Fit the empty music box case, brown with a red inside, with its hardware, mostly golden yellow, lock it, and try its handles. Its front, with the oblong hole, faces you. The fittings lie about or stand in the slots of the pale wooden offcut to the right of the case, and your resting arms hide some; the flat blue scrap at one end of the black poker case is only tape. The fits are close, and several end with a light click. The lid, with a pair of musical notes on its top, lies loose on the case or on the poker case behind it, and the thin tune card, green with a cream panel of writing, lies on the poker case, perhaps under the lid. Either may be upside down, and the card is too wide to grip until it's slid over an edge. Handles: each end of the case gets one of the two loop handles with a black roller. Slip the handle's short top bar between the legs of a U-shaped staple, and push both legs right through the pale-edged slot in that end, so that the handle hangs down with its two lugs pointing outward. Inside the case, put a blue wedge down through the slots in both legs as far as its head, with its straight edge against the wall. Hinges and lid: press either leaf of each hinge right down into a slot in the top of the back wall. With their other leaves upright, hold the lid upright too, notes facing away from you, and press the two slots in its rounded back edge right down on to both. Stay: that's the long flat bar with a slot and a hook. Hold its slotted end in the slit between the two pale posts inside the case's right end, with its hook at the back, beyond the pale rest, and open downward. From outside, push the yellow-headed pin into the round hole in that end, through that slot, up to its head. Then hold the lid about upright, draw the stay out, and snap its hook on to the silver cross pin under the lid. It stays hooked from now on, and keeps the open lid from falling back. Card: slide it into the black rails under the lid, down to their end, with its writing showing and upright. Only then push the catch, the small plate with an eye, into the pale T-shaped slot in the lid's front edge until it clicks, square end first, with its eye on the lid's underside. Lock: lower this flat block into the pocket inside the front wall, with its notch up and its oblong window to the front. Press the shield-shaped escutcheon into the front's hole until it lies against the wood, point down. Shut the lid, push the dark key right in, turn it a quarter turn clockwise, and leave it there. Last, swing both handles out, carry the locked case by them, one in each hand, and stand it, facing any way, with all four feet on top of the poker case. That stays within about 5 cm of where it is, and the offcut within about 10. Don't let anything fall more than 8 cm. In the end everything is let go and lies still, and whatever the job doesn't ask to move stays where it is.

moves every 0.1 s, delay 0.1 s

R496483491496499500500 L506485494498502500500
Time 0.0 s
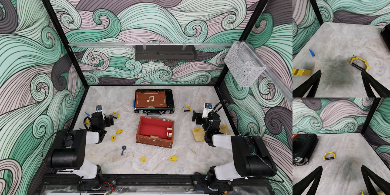C549 R592690381509535593600498491093 L428703380486552584599501516093

R493467483493497500500 L512469488496505500500
R490451474489496500500 L517453484495507500500
R486448469486495500500 L519446484495508500500
R483474460477494500500 L521459479491509501500
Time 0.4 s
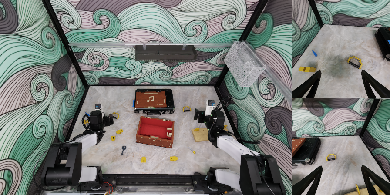C549 R591675377508535593600499492093 L431692377488552584599501513093

R483500452471494500500 L522475473486510501500
R485515453470495500500 L521487472485510501500
R486516451471495500500 L523488469485511501500
R486509451473495501500 L526486466486512501500
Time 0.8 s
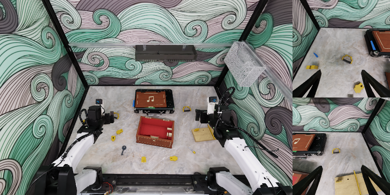C549 R586668367503552585600497499093 L437680371495558581600502505093

R487503454477495501500 L527484467487513501500
R486500453478495501500 L527482466488513501500
R486501453479495501500 L526484466487513501500
R487500454480496501500 L525486466488512501500
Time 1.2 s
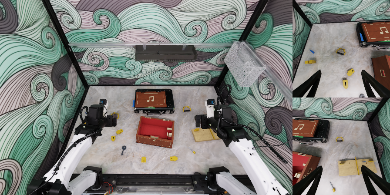C549 R581667355498569573600498505093 L445675362504567574600502493093

R492500465485498501500 L517490474491509501500
R497501476490499501500 L514491477492508500500
R500501486494500500500 L512491480493506500500
R499499491497500501500 L514487482495507500500
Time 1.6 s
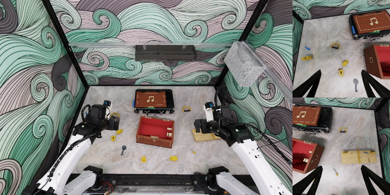C549 R579668346496578562600499509093 L450673355509574566599502484093

R499495495 L513486485497506499500
R499494497 L510488487497504499500
R499494498 L508489489498503499500
R499496499 L508488490498503498500
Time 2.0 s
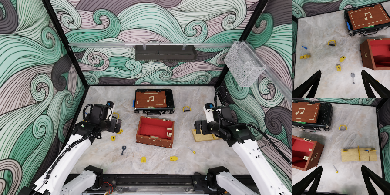C549 R579668345495579561600500508093 L454671350512578562597503477093

L507488491499503498500
L507487492499502498500
L507488493499502498500
L506489495
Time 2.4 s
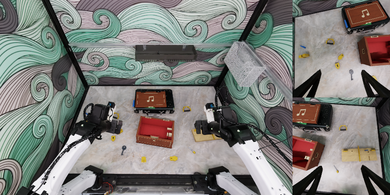C549 R579668344495579561600500508093 L455670348514579559597502475093

L503490497
L503492498
L503491499
L503491500
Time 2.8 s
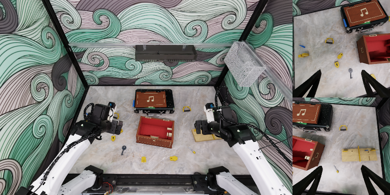C549 R579667344495579561600500508093 L456670347514580558597502474093

L503491500
L503492500
L502495500
L501498499
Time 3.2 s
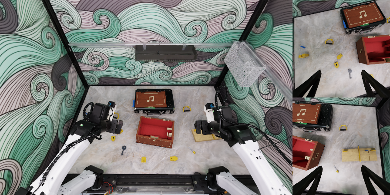C549 R578667344495579561600500508093 L457668347515579559597501474093

hold
hold
hold
hold
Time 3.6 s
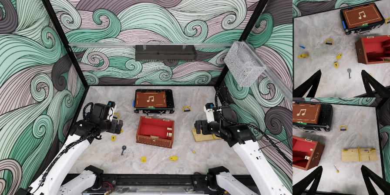C549 R578667344495579561600500508093 L457668347516579559597500474093

hold
R513507505497501497489 L487505506499498501491
R525514509494501495489 L475511512498496502491
R535519512492501493494 L466515516497494503494
R537523514491498493489 L465520518496496504490
R534523514492495494489 L467522518496498504490
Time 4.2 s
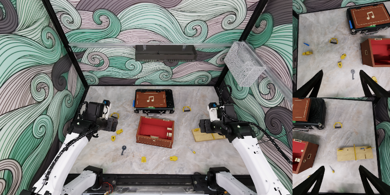C549 R587672346500583555600497503080 L449669350511580559598500482083

R533521514493494495494 L468523518496499503495
R532520514493494496488 L468524517496499503491
R533520514493494496488 L468524517495499503491
R533520514493494497494 L468524517495499502494
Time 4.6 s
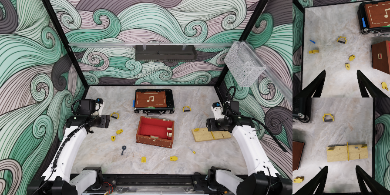C549 R598680350504589545600494504064 L437674355505583555599502489070

R534519514493494498491 L467523517496498502490
R534520514493494499491 L466520519497498502490
R534520513493495499495 L467517520498498502495
R534521512494495500500 L466515521498498501494
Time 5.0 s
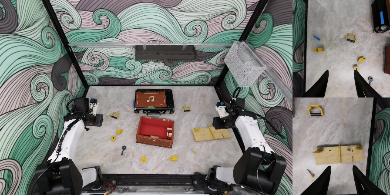C549 R610687355504593537600493506053 L426682360501587549600502495059

R534522512494495502500 L464513523499498501494
R533521511494495502500 L465513522499498501500
R529520509495495503500 L464515522499497501500
R523518507495495503500 L465515520499497500500
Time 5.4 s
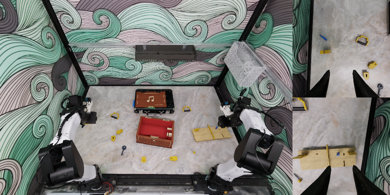C549 R622694359503595530600495507053 L415687365498589545600502501053

R520516505496496504500 L466515519499497500500
R512512502497497503500 L476510514
R507512498497497503500 L481509512500500500500
R503512497497497503500 L483508510500500500500
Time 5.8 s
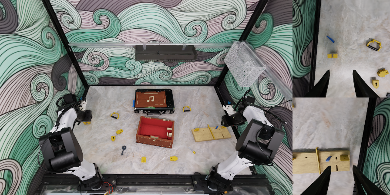C549 R628698362501596528600496509053 L406691370496590543600501507053

R503512497498498503500 L482509510499499500500
R504513497498498503500 L483510508
R503511496498499503500 L486509507
R502511496498499503500 L487509505499500500500
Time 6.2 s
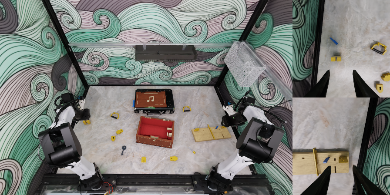C549 R630700363500596527599497510053 L402692373495590543600501509053

R501510496498499503500 L488508505
R501510496498499503500 L489508505499500499500
R501510496498499503500 L489508505
R501510496498499503500 L491508504
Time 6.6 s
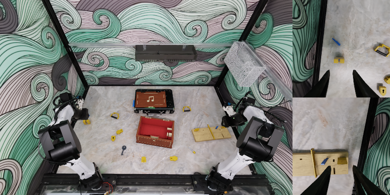C549 R630701363500596527600497510053 L399693374495591542599501510053

R500508496498499503500 L494508502
R500507495498499503500 L496507501
R499506495498499503500 L496506501
R499505495498499502500 L496506501
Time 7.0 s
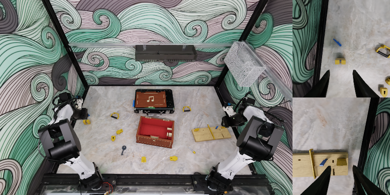C549 R631702363500596527600498510053 L398694375495591542599501511053

R499506495498499502500 L496506501
R499505495498499502500 L497505501
R499504496 L499502501
R498503496
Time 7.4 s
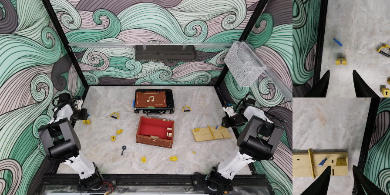C549 R631703363499597526599499510053 L397695375496591541600500510053

R497501497
R498501497
R498501498
R499500498
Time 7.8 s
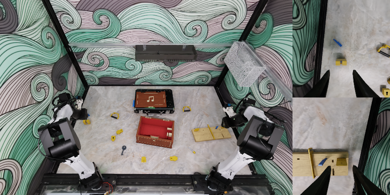C549 R631703362498597525599499511053 L397695375496591542600500509053

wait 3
R500506500
R501511501
R501514500499501501500
R501516500
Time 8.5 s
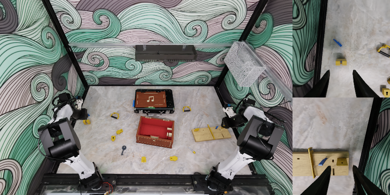C549 R631704362497597525599500511053 L397695375496591542600500509053

R501515500
R501512501
R501512501
R501512501
